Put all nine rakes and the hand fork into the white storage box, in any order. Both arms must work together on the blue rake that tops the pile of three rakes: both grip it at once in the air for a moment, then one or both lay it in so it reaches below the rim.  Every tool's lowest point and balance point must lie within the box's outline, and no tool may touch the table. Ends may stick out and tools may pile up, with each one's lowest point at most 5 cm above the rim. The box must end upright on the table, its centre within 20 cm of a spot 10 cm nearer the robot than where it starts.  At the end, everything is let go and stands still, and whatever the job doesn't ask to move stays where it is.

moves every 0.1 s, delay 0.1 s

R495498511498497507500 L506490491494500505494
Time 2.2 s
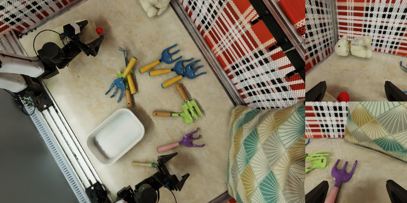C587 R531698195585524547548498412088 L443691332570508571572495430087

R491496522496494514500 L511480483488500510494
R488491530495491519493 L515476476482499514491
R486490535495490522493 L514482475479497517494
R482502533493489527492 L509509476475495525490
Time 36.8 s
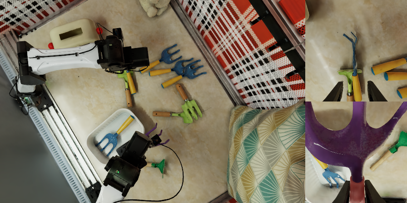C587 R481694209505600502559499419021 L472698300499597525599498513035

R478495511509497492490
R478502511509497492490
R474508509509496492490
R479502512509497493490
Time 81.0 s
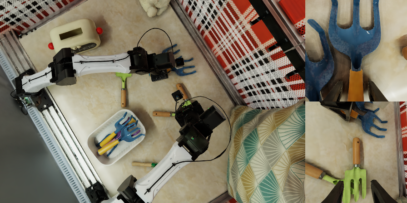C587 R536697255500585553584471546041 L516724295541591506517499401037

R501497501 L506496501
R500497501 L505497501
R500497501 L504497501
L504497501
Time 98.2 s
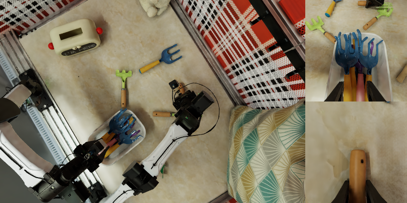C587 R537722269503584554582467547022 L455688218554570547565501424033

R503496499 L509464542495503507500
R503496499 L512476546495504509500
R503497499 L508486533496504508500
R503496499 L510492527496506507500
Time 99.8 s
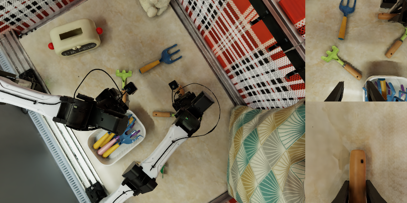C587 R536720267503587550583470548022 L475681261537586535561506421033

R504428508513500492490 L512497510494507503505
R503421508514501491490 L518497517493507504505
R503424508514500491490 L517495517494505502500
R503416508516500490490 L515495524495505503500
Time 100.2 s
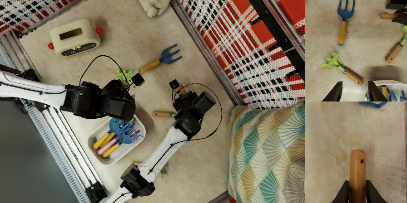C587 R537711267506585552582466545022 L481680269536588531559504419037

R502429508514500491490 L507494510495506503500
R502440507512500492490 L507492504495506502500
R499437505512501493490 L510494512495506503500
R496428503512503493490 L515495524494506504500
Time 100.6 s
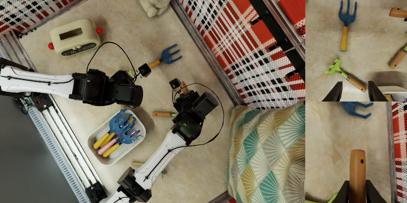C587 R537702267510582556581461543022 L484681274534590528557504418037

R497429503512502493490 L512495521495504503500
R495419502513503492490 L511497524494505504500
R496427502512502493490 L505496512495506504500
R490429497510506495490 L512498516494507503500
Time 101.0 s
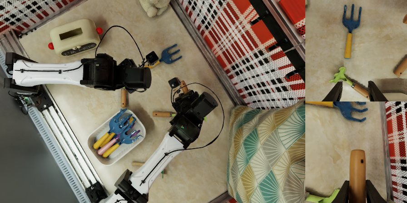C587 R536695267513581557582459540022 L490681283531592525556503417037

R484428492508509497490 L513504523494506503500
R478427487506512499490 L516509531493506503500
R482434490507509499490 L510508522494506503500
R482444488505510500490 L506515515494506503500
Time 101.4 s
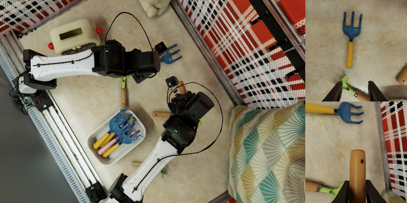C587 R531686264516582554586461534022 L496684293531593521554502416037

R483454486503512501490 L503522509494506504500
R480457483501513502490 L508528510494506503500
R483457487503510501490 L510524507495505502500
R482457486503511500490 L511530510495504502500
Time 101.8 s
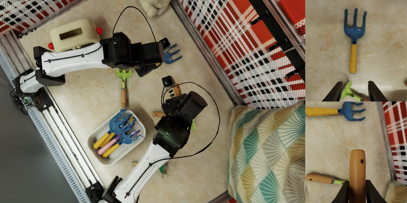C587 R527682261518586548590466527022 L497690297527595518551502414037

R482458485504513499490 L511529509495504500500
R480458482504515499490 L514529510495504498500
R483458487505512498490 L512521508496503498500
R480458485508515496490 L511510504496503497500
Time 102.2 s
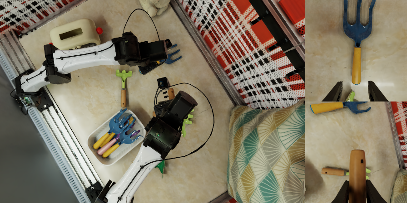C587 R519681256520590539594472518022 L498703301521597515550503413037

R475462481510519495490 L509501500497503496500
R479464483510517494490 L508493497497502495500
R480455488515519491490 L507490498497502495500
R483455490517522489490 L505490497497502496500
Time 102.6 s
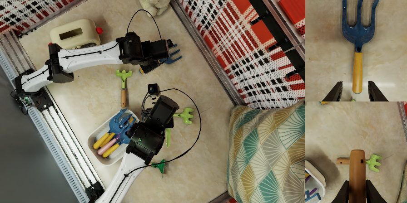C587 R510682248523593530596474508022 L499707302521597514549502413037

R487463490515519491490 L504491497497502497500
R484463489516521491490 L504491498498501497500
R482463488518523491490 L503491500499501497500
R486466488516520492490 L501493501
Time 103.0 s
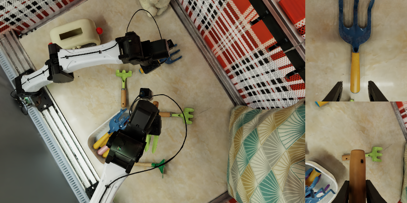C587 R501679243534590528594468489022 L500707301522597512548500412037

R483464487518521491490 L500495501
R482464485519523491490 L500495501
R486469486517520492490 L500495500
R482468486518520492490 L500495500
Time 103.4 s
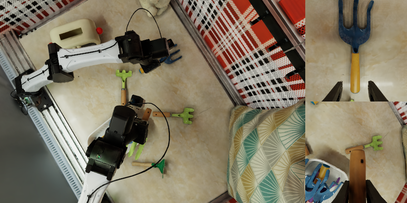C587 R492677237544586525589463472022 L500706302523597511547499412037

R481470481519523491490 L500495500
R486474483517520492490 L500496500
R483480482518520492490 L500496500
R484487480519522492490 L500496500
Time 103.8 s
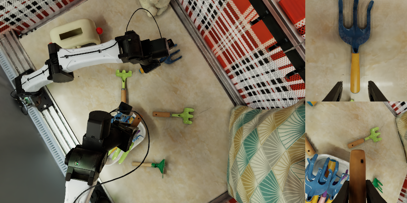C587 R483676232553582523581460456022 L500706302523597511547499412037

R487490480517520492490 L500496500
R488497486518518493490 L500498500
R494504489518516493490
R495511490517515494490
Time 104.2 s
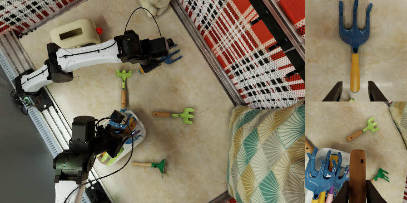C587 R476682226560578518571458443022 L501705302524596511547498412037

R497503496517512495490
R499497502518510495490
R501496504518508495490
R501498503515507496490
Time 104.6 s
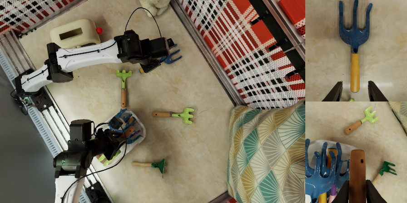C587 R473690222565575515564458436022 L501705302524596511547498412037

R501496504514505496490
R502492506514505497490
R502492506513504497490
R502492505512504497490
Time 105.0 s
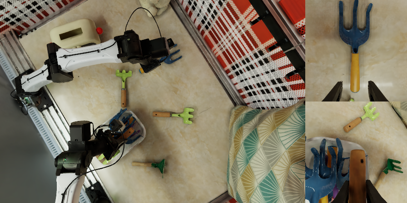C587 R472695221566573515561459432022 L501705302524596511547498412037

R502492505511503497490
R501493505510503497490
R502493505510503497490
R502491505509502497490
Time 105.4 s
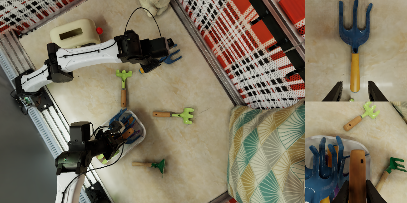C587 R472697221567573516559461429022 L501705302524596511547498412037

R503490505508502497490
R504488505508502497490
R504488505508501497490
R504488505507501497490
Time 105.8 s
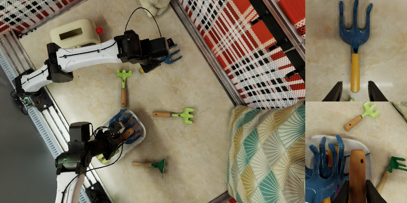C587 R471698221567572516558462428022 L501705302524596511547499412037

R504488505507501497490
R503487505507501498490
R502489504506501498490
R501491502504501499490
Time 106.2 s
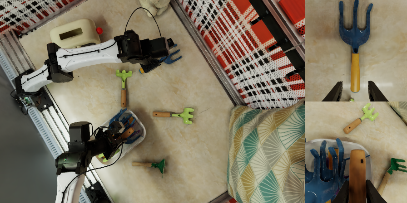C587 R472697221569571518557462427022 L501705302524596511547499412037

R501494501
R500498500
hold
hold
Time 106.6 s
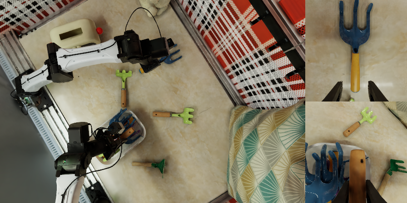C587 R472695222570569520556464425022 L500705302524596511547499412037

R499502500
R499505501
R500506501
R500509500
R500512499
R500513499
R500514499
